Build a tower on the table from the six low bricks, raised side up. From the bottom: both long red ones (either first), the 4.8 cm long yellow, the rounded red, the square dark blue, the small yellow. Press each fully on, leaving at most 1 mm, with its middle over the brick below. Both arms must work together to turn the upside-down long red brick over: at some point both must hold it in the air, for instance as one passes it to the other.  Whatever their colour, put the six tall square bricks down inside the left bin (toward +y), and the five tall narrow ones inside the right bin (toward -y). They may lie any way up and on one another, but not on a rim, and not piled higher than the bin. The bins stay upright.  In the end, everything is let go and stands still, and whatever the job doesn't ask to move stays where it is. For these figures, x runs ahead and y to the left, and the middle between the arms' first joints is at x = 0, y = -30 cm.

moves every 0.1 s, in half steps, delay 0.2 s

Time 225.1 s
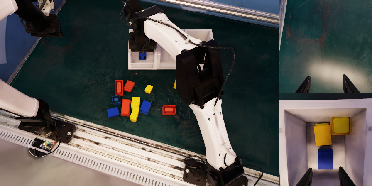C564 R498655378499593537600501499041 L416637379501595532600500496052

R531428478500502500500 L566508480504500500500
R539416476502504501500 L579508478504500500500
R560422472502508504500 L581508479504500498500
R579444462501512503500 L578510480
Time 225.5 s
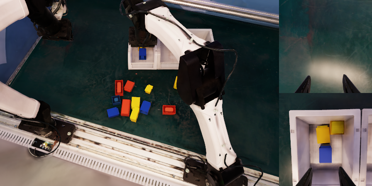C564 R499647377499593538600502498041 L428638375503595531600500490052

R588472455499512502500 L575512481503496499500
R584486458499512502500 L576512479
R576488463502512504500 L575516481502496501500
R574486464502512504500 L575520481
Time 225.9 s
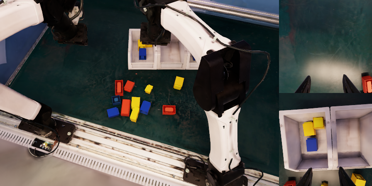C564 R513640370502593537600501491041 L442639371505595532599499487052

R549486479504508505500 L549516491499494502500
R550486478504506505500 L552512493500494500500
R555494472502506504500 L561506493503494499500
R572498458497508501500 L580504493504496498500
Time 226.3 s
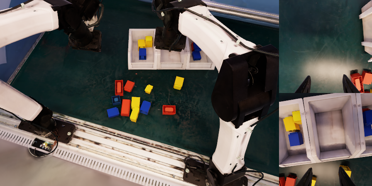C564 R523639365504593537599502485041 L452642367504595530599500486052

R554492473500506500500 L564500497
R553492475502506501500 L560498500504496498500
R557498468500506500500 L565500495505496499500
R573502457497508501500 L581504491504498500500
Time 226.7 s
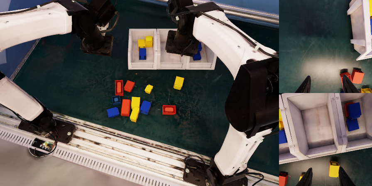C564 R533639360506593536598502480041 L462644364505596529599499484052

R556496470500508500500 L561504491
R555494472502506501500 L559504494
R557496468502506501500 L561502493504496500500
R572500458497508501500 L578504489
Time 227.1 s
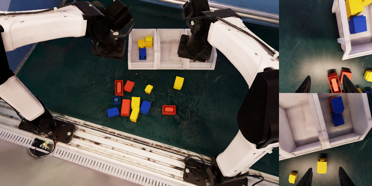C564 R543639355508593535597501474041 L473645361506595529598499482052

R557498468499506502500 L560506488
R555498469499506502500 L555508488501498503500
R558502464497504501500 L557508489
R569504456497506501500 L572508486502500504500
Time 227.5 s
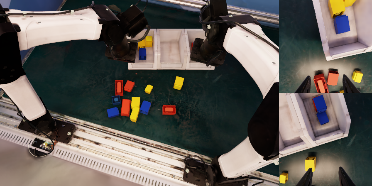C564 R554639349510593535595501468041 L484646358507595530598499480052

R555500469 L555508485
R553500468499504502500 L551510483
R555502464499504502500 L555510485501498505500
R565504454496506502500 L572512483501498505500
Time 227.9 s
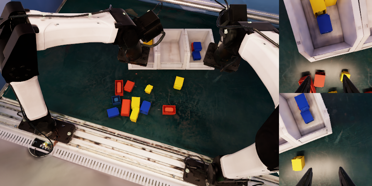C564 R564638344512593534593501463041 L494648355508595530597498477052

R552502465 L551512483501500505500
R548502468499502502500 L548514481501500507500
R552506461496502502500 L549512482502498508500
R565508454496506502500 L570512482503500506500
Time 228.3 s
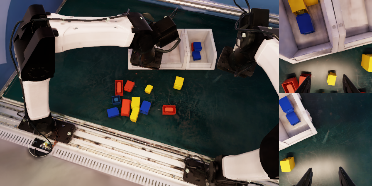C564 R574638339514593533591501458041 L505649352509595530597499475052

R551504467 L549514482503500506500
R544504467496502502500 L546516480502500508500
R548504465498502503500 L548516484502498508500
R556506458498504503500 L567514483503500506500
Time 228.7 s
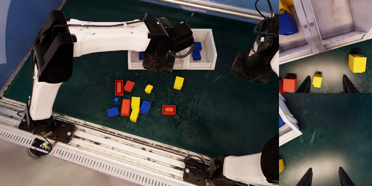C564 R584638334516593532588501453041 L516650349509595530596499473052

R543506465 L545516482502500508500
R528504475 L534518480501500510500
R521506480498496503500 L526516487501500510500
R521506480498498503500 L530514492502498508500
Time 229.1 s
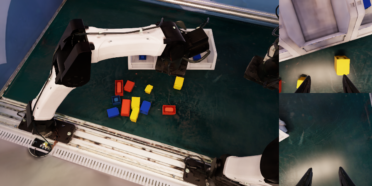C564 R593637329518593531586501448041 L526652347510595530596499472052

R521506480 L525516489502500508500
R514506483 L517516487501500510500
R508506486498498503500 L509514489501500510500
R505504487 L504518493502498508500
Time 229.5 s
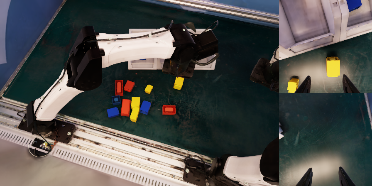C564 R597638327518593531585501448041 L533652346511595531596498471052

R505506487 L500522496502498508500
R508504486498500503500 L502526497503498506500
R508504486 L506526497503498506500
R507504488 L506526497
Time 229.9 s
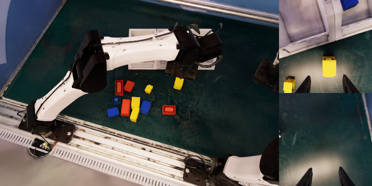C564 R599638326518593531585501447041 L534654346510595530596499471052

R501504489 L506520497
R498504492 L501514498
R497504494 L500510500
R496504495 L498508499
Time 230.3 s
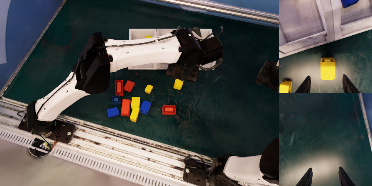C564 R601638325519593531585501447041 L536656345510595531596500471052

R497504494 L497510498
R495504493 L497510498
R496504495 L497510498
R494504494 L497508498
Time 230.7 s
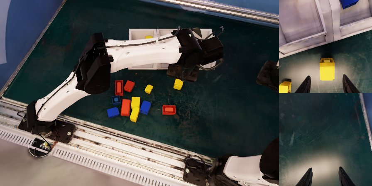C564 R601638325518593531585501447041 L536656345509594531596500471052

R496504495 L497504501
R498504496
R498502496
hold
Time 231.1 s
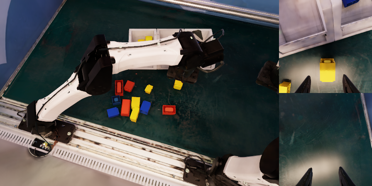C564 R600638325517594531585502448041 L536657345508594532596502472052

hold
hold
hold
hold
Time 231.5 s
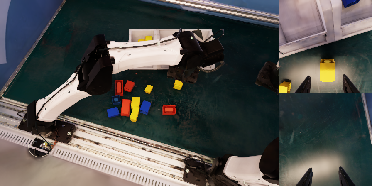C564 R600638324517594530585502448041 L536657345508594532596501472052

L506520497498502496500
L513540494497504494500
L509566492498504496500
L508572491498504496500
L509558492499504495500
L507548492498504496500
L507530492
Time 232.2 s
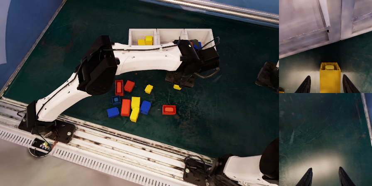C564 R600638324517594530585502448041 L535667345507594532596503472052

L506518494
L502516492497502498460
L499518490496502500460
L496518491495502501467
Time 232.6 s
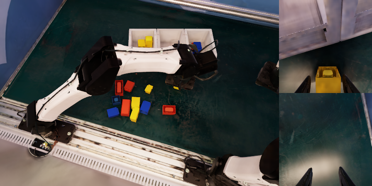C564 R600638324517594530585502448041 L536669345509594533596501472033

L494516490495502501470
L494502490495502501470
L492488491496502502470
L490452490497502498490
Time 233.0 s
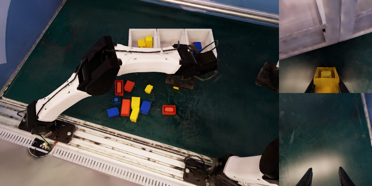C564 R600638324517594530585502448041 L536669345509594533596500472031

L490418490498502496490
L491374492500502491490
L495332497503502486490
L506342501505502482490
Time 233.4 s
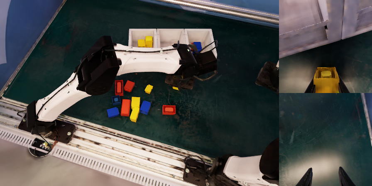C564 R600638324517594530585502448041 L534668344506595531596503471031

L491348527505496480490
L462370550503492486490
L443402569502490492490
L434422584501486494490
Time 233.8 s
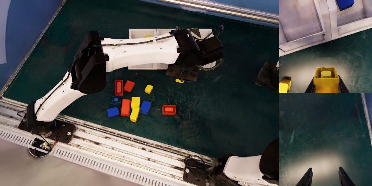C564 R600638324517594530585502448041 L534651345512594532596497472031

L431440585500486496490
L432454574499488497490
L436458567500492500490
L439456567501492498490
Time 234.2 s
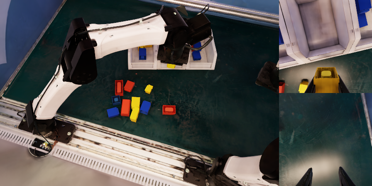C564 R600638324517594530585502448041 L524647359509594532598497481031

L457450547503496495490
L453450549503494495490
L450450552503492495490
L443452564504490498490
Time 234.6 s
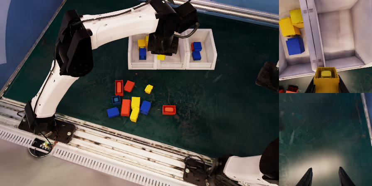C564 R600638324517594530585502448041 L516647368504595531599500487031

L451452553504492498490
L448452555504492498490
L451452553504494498490
L452452556505494496490
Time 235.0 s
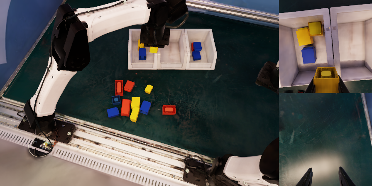C564 R600638324517594530585502448041 L508647377501595530600501493031

L461450549505494496490
L467452546506494494490
L476454537507496495490
L481462533506498494490
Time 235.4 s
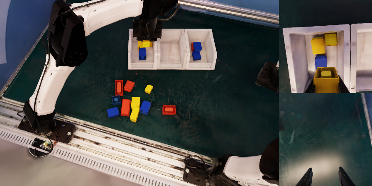C564 R600638324517594530585502448041 L502646384499595530600502497031

L481464533506498494490
L484466532506498494490
L490466526507498495490
L495472520506500494490
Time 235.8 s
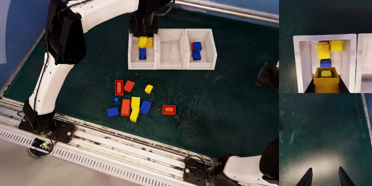C564 R600638324517594530585502448041 L499646387498595530600503499031

L497478517506500494490
L497484517506500494490
L496488516505500496490
L494488515
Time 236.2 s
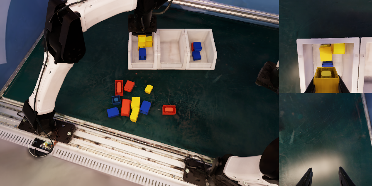C564 R600638324517594530585502448041 L498646388498595530600502499031

L495482513
L495482513
L496482511
L494482510
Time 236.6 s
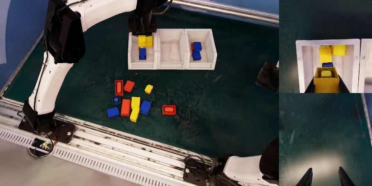C564 R600638324517594530585502448041 L498646388498595531600502499031

L494482510
L495482509
L497484505
L501484503
L502484501
L502484501
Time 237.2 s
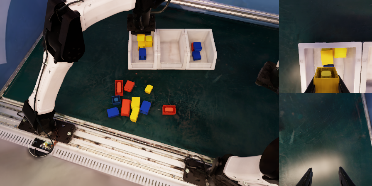C564 R600638324517594530585502448041 L497646390498595531600502499031

L502486501
L502486501
L502490501
L502494501
hold
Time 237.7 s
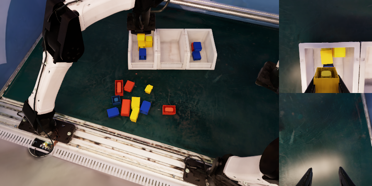C564 R600638324517594530585502448041 L497645390499595532600501499031

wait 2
R482504499497492498506
R464506495493484496506
R439510490491470492500
R422510488487460490500
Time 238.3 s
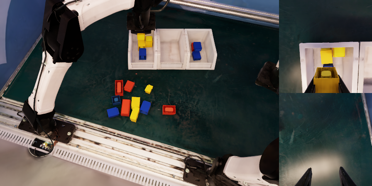C564 R599639324516594530586501449046 L497645390499595532600501499031

R442508488487470490500
R445510487485468489500
R440514484484464488500
R450514483485470489500
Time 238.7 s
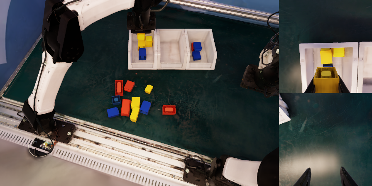C564 R587639324514594530594497465046 L498644390500595532600501499031

R443512483485468489500
R440512484484466488500
R451512486484470491500
R444512484484468491500 L502514517504498500490
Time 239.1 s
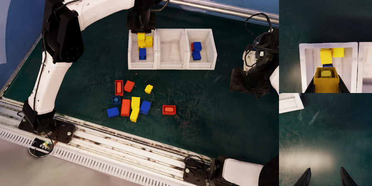C564 R576641323512595527598492484046 L498644390500595532600501499031

R441514482485464489500 L503524536510496499490
R450512483487470490500 L504526537510496499490
R444512482484466491500 L501556535508498502490
R441512482485466489500 L495586529504498505490
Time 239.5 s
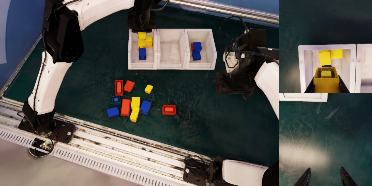C564 R565643322509596525599490503046 L499644392502594535600498500031

R454510483487472490500 L494590519501500507490
R447514484485468489500 L489588512497500510490
R444518482484464488500 L491578508497500510490
R453516485485470489500 L490568506497500510490
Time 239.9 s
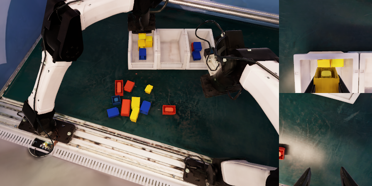C564 R556643321508597523597488519046 L499650395503593536600497500031

R446518485485466489500 L487564502496500511490
R443516486486464488500 L488556500496500511490
R453514489488470489500 L487552499497500510490
R446512490487468490500 L487552499496500511514
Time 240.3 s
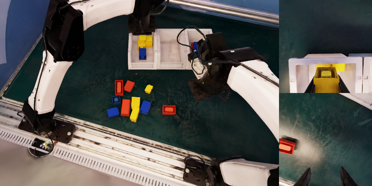C564 R546645319506598520592486537046 L499652395503593537600497500031

R441508494490464490500 L485552498496498511510
R451504497492470491500 L488542500497498510509
R443506495492466491500 L489528499498500508500
R440506496490464490500 L492526493495500504500
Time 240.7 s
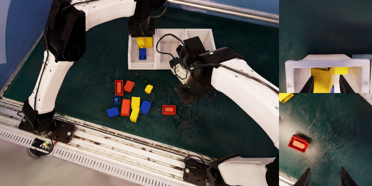C564 R535647317505598517583487554046 L498655396500593537600499501042

R449506496492470491500 L495524493494500503500
R443506495491466492500 L499508490493500501500
R439508493491462492500 L505490487491502500500
R447506495491468492500 L508486486492502498500
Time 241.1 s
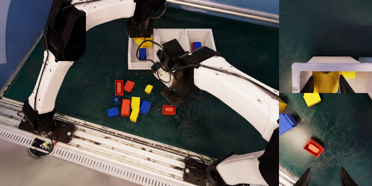C564 R527648317505599515573487567046 L495656396496593537600503502042

R445508492490466494500 L508456486495504497500
R443508491490464494500 L504426489496504495500
R445508492490466494500 L505416491499504495500
R441510490490464494500 L480416486499506493500
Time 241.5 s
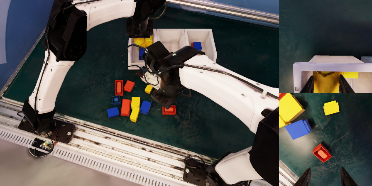C564 R517649316504599513560488579046 L495655395495594535600504501042

R442510488490464494500 L449428476499510493500
R442510488490464494500 L430428469499512493500
R442510488490464494500 L426416476506512490500
R444512489488464493500 L430420481508514486500
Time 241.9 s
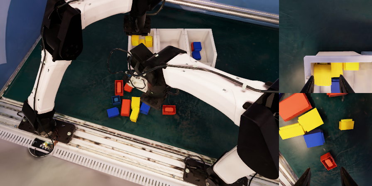C564 R507651316502599511545489588046 L488651393495595532600506498041

R443512486489464491500 L436434479508516486500
R443514486489462491500 L435442477507518488500
R445512483490462494500 L438444476507518488500
R449512485490464494500 L438446476507518488500
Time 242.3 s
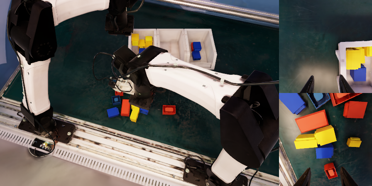C564 R497652315501600509530491595046 L474646389497595531600505494041

R464510486491472492500 L459448483509516489500
R461512487491472492500 L459452483509516489500
R460514486491470492500 L454454480508518491500
R452516484489466491500 L437458473505518491500
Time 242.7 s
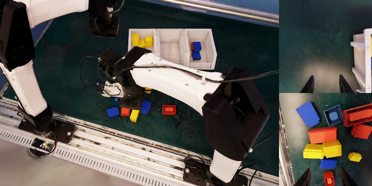C564 R489652315500600508516493598046 L463644385500595531599504488041

R463514484491472492500 L453454482506514490500
R462514483491470492500 L454454483508516491500
R459514483491468492500 L455458479508518491500
R453516485490466494500 L446464474505518491500
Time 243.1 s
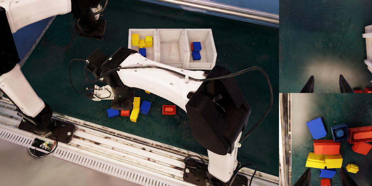C564 R482654314499600506502494600046 L451643382502595530599503483041

R465516485491472492500 L460460482508514491500
R470516483491474492500 L473460487508516491500
R471514486491474492500 L479464484507516492500
R469516485492474493500 L479468484507514492500
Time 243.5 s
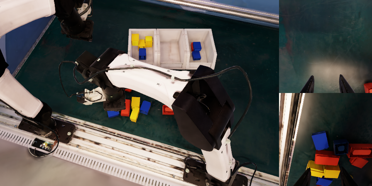C564 R474654314498600504489495599046 L441642379503595530598503479041

R474516485492478493500 L481468485507510492500
R481516485492480493500 L489466487507510492500
R487520486492484493500 L493468489507508492500
R494524487493488492500 L494470490507508492500
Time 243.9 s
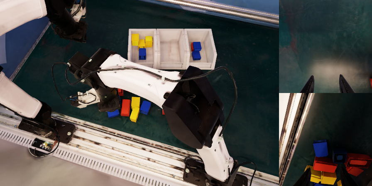C564 R469655313497600504479496598046 L437641378505595529597503475041

R496530486493490492500 L495470488505506491500
R496530486493490492500 L494468490505506491500
R495528488494492494500 L499468490507506492500
R494522490494494494500 L503470490506506494500
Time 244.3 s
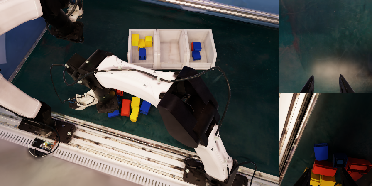C564 R468657313498600502476497597046 L434641377506595529596502474041

R496520491494494494500 L508472491506504494500
R499518490494494494500 L508472493505504491500
R499516490496494495500 L508472493505504491500
R498512492496496495500 L508472493505502491500
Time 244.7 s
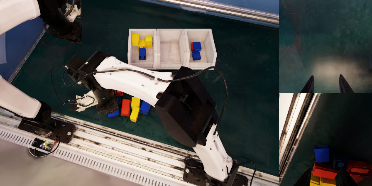C564 R468658313498600501475498597046 L433640377506595529596503473041

R498512492496496495500 L507474495506502494500
R498512492496496495500 L506482497
R502508492498498496500 L504492500
R503502495 L503496502
